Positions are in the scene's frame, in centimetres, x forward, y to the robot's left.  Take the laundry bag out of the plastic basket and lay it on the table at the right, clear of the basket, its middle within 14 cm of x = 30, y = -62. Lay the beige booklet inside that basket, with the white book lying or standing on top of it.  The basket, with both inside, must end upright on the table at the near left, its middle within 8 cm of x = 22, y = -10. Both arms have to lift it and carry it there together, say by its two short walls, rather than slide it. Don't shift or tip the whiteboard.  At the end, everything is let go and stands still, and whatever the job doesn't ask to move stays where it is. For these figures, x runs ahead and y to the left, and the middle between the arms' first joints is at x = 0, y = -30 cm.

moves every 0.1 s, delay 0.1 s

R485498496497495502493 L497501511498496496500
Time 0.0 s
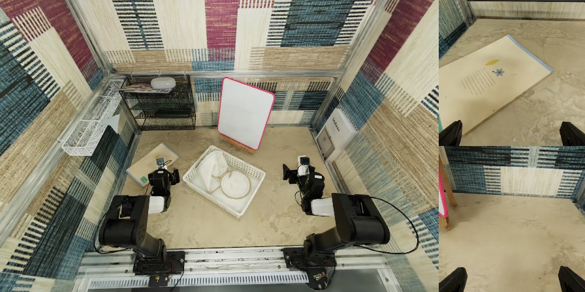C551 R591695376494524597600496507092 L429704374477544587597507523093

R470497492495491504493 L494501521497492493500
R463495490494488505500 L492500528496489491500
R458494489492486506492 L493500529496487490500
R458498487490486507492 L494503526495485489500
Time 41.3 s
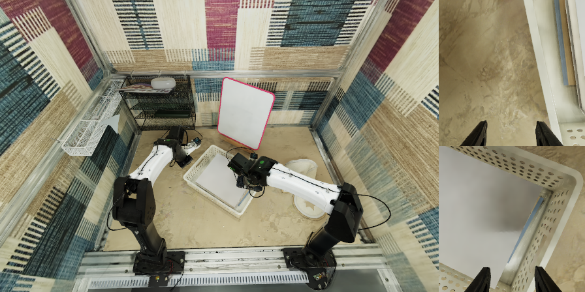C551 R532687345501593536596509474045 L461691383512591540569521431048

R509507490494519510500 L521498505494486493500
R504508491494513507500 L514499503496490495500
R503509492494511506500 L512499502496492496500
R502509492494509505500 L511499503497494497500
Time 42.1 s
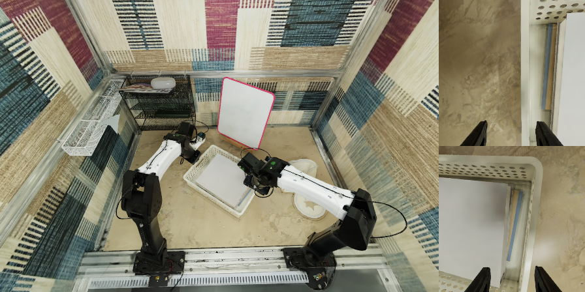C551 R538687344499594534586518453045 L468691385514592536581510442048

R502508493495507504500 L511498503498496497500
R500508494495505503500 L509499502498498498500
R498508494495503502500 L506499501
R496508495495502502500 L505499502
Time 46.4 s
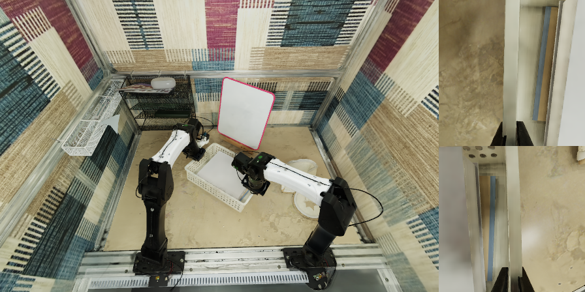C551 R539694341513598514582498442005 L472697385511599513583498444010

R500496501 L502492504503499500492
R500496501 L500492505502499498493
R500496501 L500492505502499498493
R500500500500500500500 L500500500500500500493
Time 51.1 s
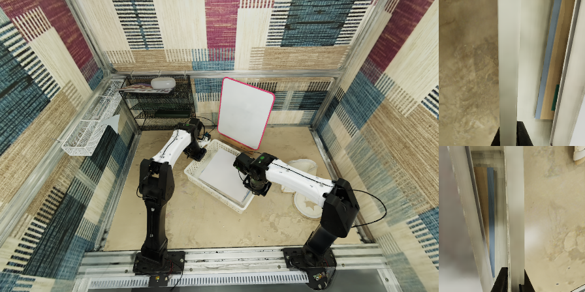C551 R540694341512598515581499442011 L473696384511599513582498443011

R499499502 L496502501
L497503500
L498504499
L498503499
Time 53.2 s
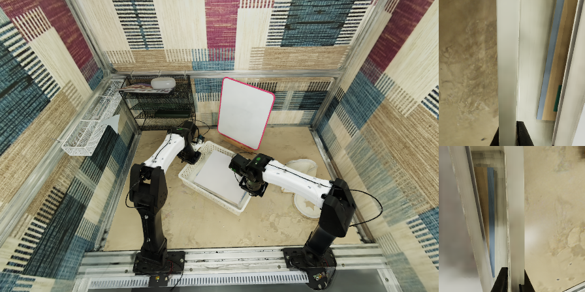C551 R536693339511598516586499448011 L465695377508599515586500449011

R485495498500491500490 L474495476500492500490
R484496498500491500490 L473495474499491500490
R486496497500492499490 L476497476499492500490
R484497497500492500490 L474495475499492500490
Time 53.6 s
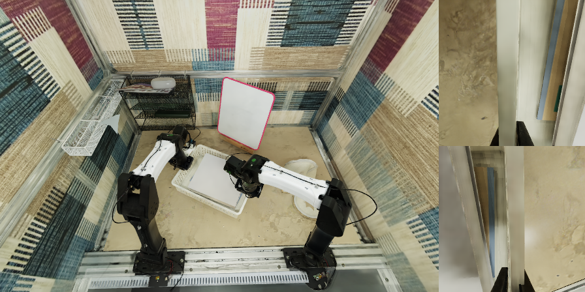C551 R531691337509598517590499457011 L457693369507599516591501458011

R483498496500491500490 L474497473499492499490
R486500497500492499490 L477499475499492499490
R483502496500491500490 L476500474499492499490
R482503496500491499490 L475502472499492499490
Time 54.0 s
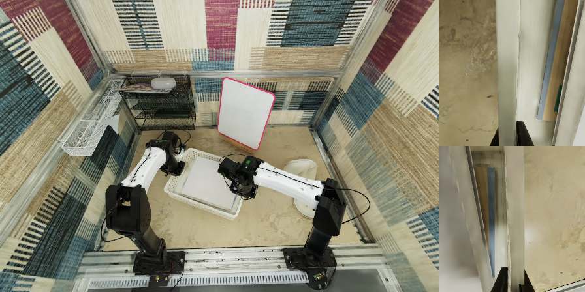C551 R525691336507598518594499465011 L449692361505598517594501466011

R484504496500492499490 L477503475499493499490
R481505496500491500490 L475503473499492499490
R481506496500491500490 L475503472499492499490
R483506497500492499490 L478503475499493499490
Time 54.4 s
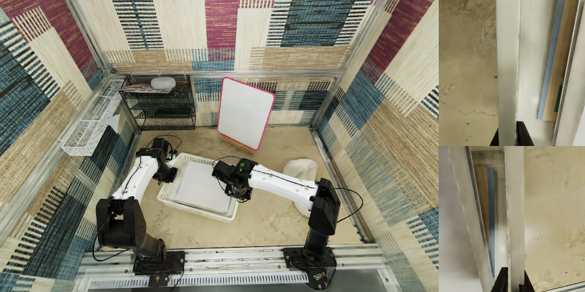C551 R519691334506598519596499473011 L441693352503598517597502474012

R480507496500492499490 L477504473499493498490
R479508495500491499490 L475505471499492498490
R484508495500493499490 L481505475499494498490
R485513495500494499490 L483510477499495498490
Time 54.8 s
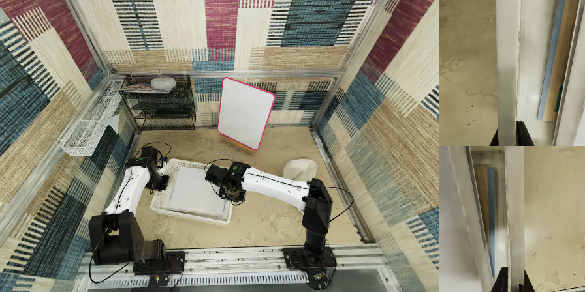C551 R512693332504598519598500482011 L433695343500598518599503483012

R486518495500495499490 L484515480499495497490
R488525495499496499490 L486523483499497497490
R489530495 L489526488500499497490
R495529498 L495524495500500497490
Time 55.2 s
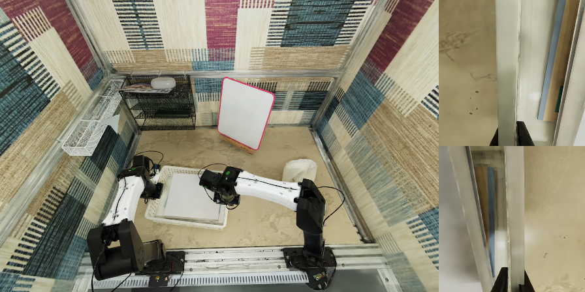C551 R507699329503598518599500488011 L427701335499599516599503489012

R498526499 L497521500501501497490
R500517501502501499507 L499512503502501497507
R501512502 L500506504502502497500
R502507503 L501502505502502497500
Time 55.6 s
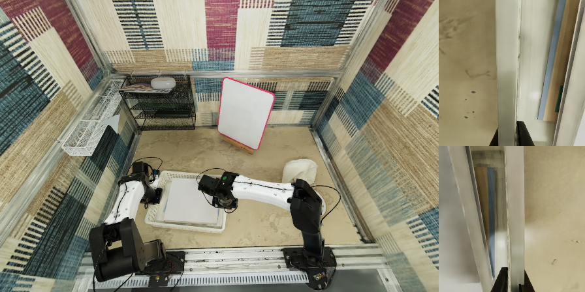C551 R505704329502598518599500489011 L425706334497599516599505490013

R504507503 L504500505501502495500
R506506503 L506500504501502494500
R506506502 L506501504501502494500
R506506502500501498515 L507501503501502494514
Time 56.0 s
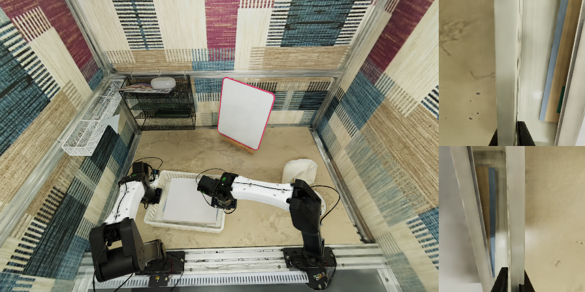C551 R504704329501598519599501489011 L424706335496598517599506490013

R507505501500501498515 L507500502500501494514
R506505500499501498509 L509500501500499492509
R502504498 L514501499499498490500
R501503498 L514500499499498490500
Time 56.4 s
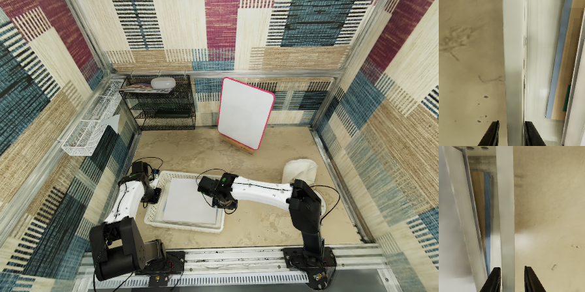C551 R506705330504598521599498490025 L422706336493598518599510486026

R500503498 L514500499500498490500
R500496497499501503516 L513493499502498492516
R499489497500501506516 L511486499505499494516
R497468498503501512511 L509467500511500498511
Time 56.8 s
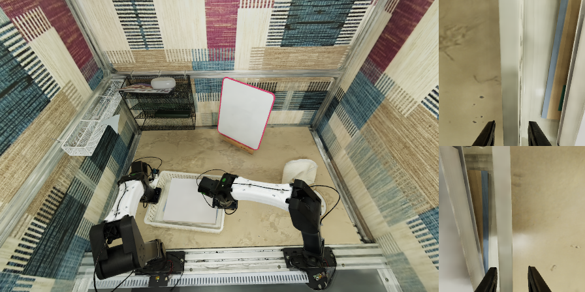C551 R508706329506598520599496490040 L424706335497598517599506488041

R492445500506501519500 L507449501517500500500
R490428501509501524500 L506436502521500502500
R490422502509501526500 L507433501521501502500
R491447501506501519500 L507457499513501500500
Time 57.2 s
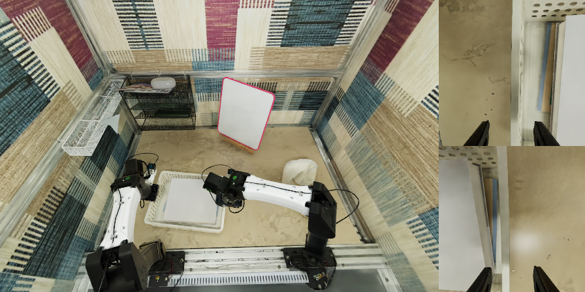C551 R508692329492596527599511490042 L424690337493593535599512489044

R491471501503500512500 L507481497505501498500
R489488501501500507500 L507500496500501497500
R489493501500500506500 L506504497499501497500
R489493501500500506500 L506503499
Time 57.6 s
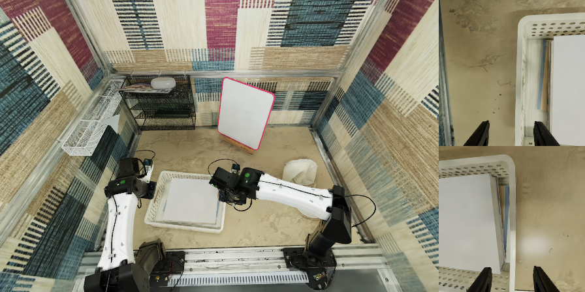C551 R508683329484594530598519490042 L424682337491590543599514490044

R489493502500500506500 L506502500
R490493502500500505500 L505502499
R491493502500500505500 L504502499
R493494501500500504500 L503502499
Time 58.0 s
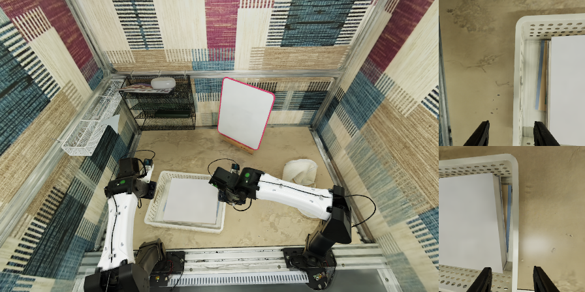C551 R507683329482594530597521491043 L425682337493590543599513490044

R495497501 L502502499
R498498500
hold
hold
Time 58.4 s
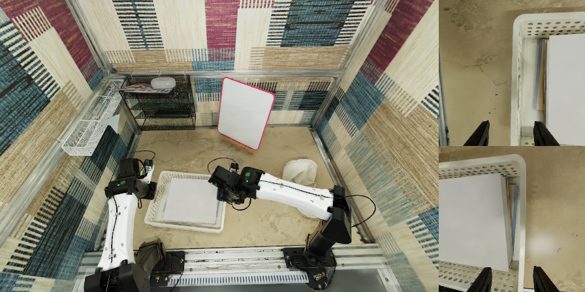C551 R506682329479593530597524491043 L425682336494590543599512490044

hold
hold
hold
hold
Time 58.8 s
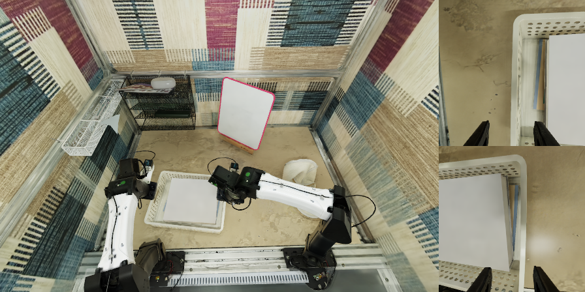C551 R505682329479593530596525491043 L425682336494590543599512490044

hold
hold
hold
hold
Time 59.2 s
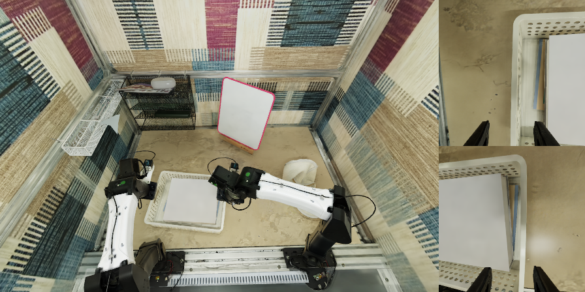C551 R505682329479593530596525491043 L425682336494590543599512490044

hold
hold
hold
hold
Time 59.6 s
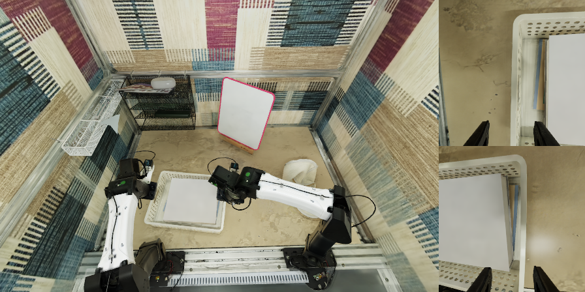C551 R505682329479593530596525491043 L425682336494590543599512490044

done
